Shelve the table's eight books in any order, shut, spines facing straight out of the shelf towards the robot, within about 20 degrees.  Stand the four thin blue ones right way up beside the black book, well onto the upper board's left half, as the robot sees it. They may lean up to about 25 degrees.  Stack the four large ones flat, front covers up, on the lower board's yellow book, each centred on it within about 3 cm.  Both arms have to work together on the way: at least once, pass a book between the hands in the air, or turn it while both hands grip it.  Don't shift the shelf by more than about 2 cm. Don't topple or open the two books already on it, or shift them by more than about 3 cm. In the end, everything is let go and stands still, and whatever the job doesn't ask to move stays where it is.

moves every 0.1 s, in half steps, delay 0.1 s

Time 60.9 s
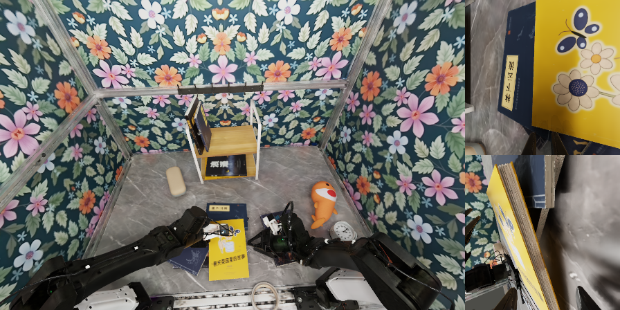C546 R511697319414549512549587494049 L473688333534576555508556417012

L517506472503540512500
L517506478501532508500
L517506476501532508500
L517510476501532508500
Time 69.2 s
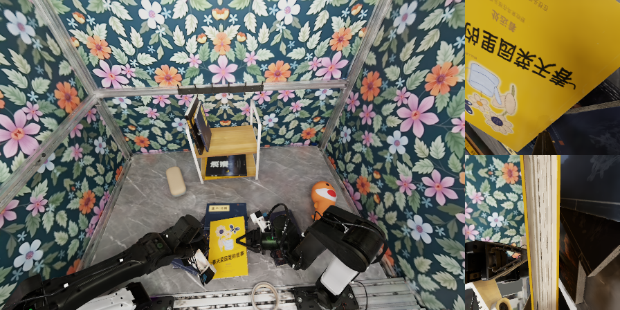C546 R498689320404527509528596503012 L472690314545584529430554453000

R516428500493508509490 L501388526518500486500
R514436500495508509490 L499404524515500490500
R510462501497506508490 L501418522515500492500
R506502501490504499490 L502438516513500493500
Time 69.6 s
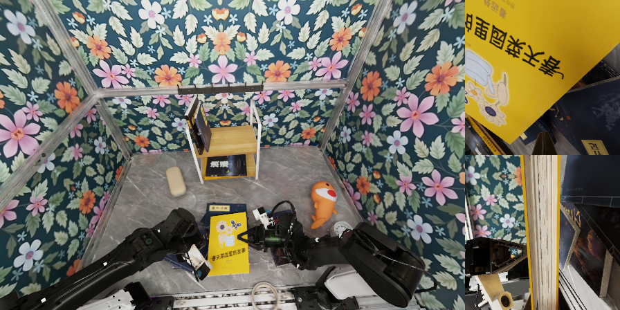C546 R499679319403523511523597502012 L469681314545584529430554453000

R506512503490504499490 L502446516511500493500
R504502504496504502490 L507442523515500490500
R503494506 L514436532519500488500
R503490506 L520436535522500486500
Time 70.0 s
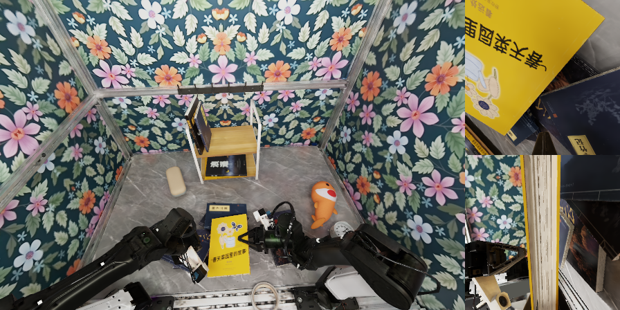C546 R500682319404526510526597497012 L466682312542587525428549450000

R501490506504502504490 L524436537522500484500
R502490504 L524438537522500484500
R500492502 L524438539524500483500
R500496500 L522446535522500484500
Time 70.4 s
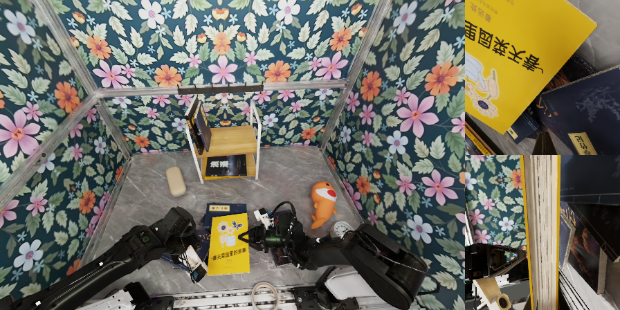C546 R500681320404525512525597497012 L467680312542587526428549451000

L517462526515500488500
L512480517509500493500
L507490511504498496500
L504496504
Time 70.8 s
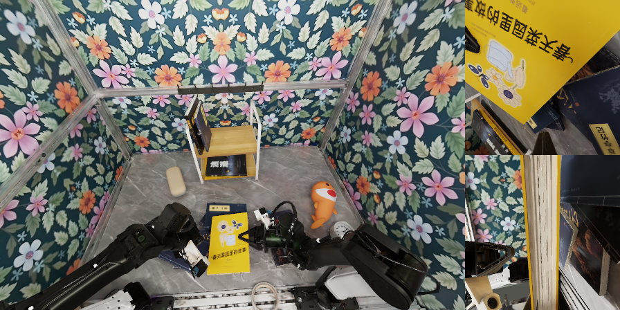C546 R500680320404524512524597498012 L469674316547582532431557455000

hold
hold
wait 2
L500502498499498492514
L500502496496498483506
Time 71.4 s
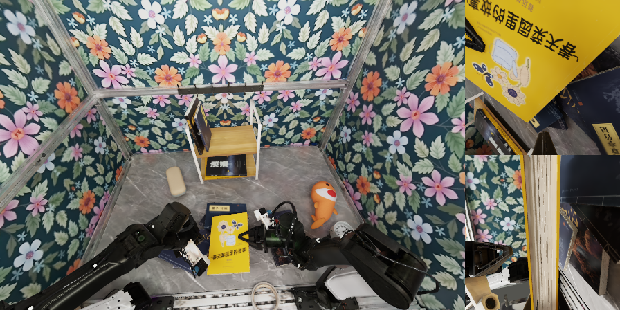C546 R500680320404524512524597498012 L469674316548581533432558456001

L501504490495498475505
L502512484491498471500
L500508482492500465506
L502498486493500457505
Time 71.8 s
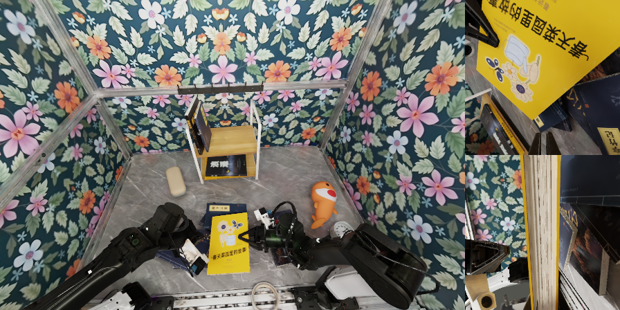C546 R500680320404524512524597498012 L469672317556575535440565454006

L501488488497500451507
L504482486500504448505
L506478485504508446509
L506474487508512447506
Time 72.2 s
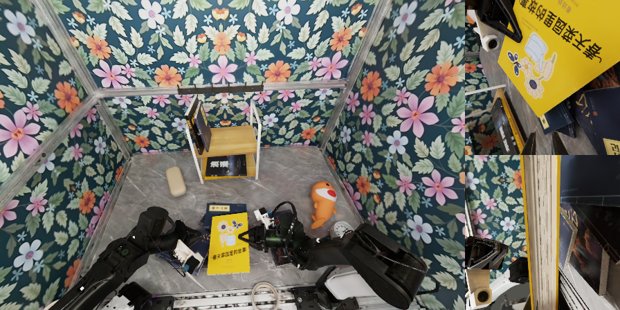C546 R500680320404524512524597498012 L467670317570561538458578453015

R496480498493490505490 L506470485512516447510
R492458497485478508490 L504466484516520447507
R487432509490476517490 L504466484519522454511
R482404518497476524490 L502468482521524458507
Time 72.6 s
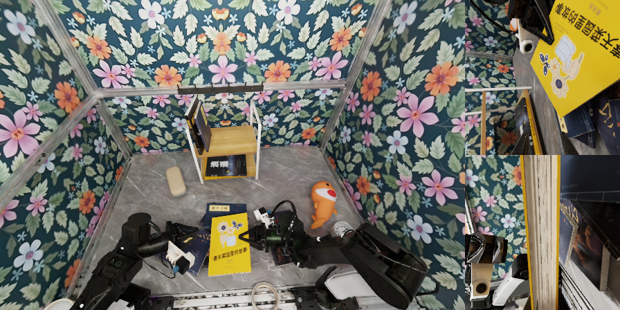C546 R500679320403523508522597495012 L465665318583538542479590461028

R482402516503480525490 L504470480520524466500
R484404518501480524490 L500472480526526469508
R483400522499478524490 L496472479529528471508
R483396526503480525490 L490476481531528475512
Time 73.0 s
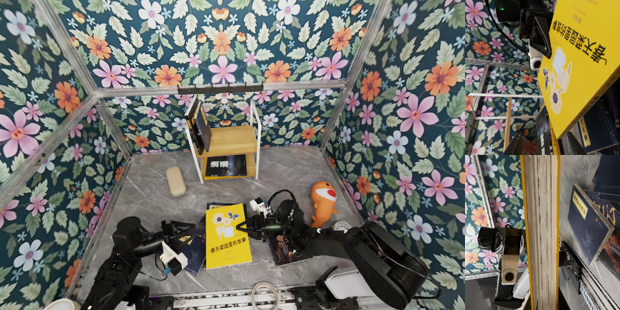C546 R498667324401512499512599497012 L464660318590518539492596474038

R485404524505482523490 L492478479528528483508
R488418517506484519490 L495480477525526489505
R493442511505488513490 L499488478519520492500
R495462509503494508490 L499492488519516496507
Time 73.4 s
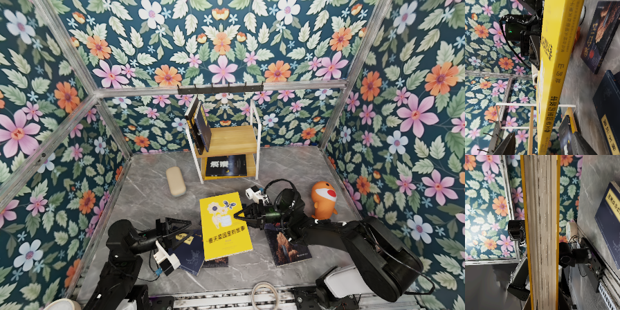C546 R496655327400502491502600500012 L462655317595504531499599489048

R497476508 L500492496518510498507
R497484510 L498490504518508500500
R497486512 L498494502514504500500
R497486512 L504498502506502499500
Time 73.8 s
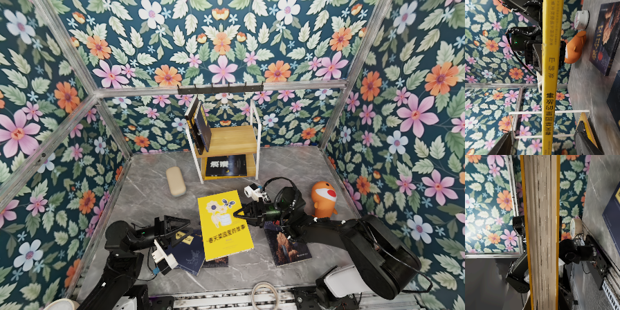C546 R496653327401499488499600501012 L462652318597501526499600500055

R499488512 L510500501502502498500
R499490510 L516504502
R499496506 L518506504494502499500
L515506510494498499500
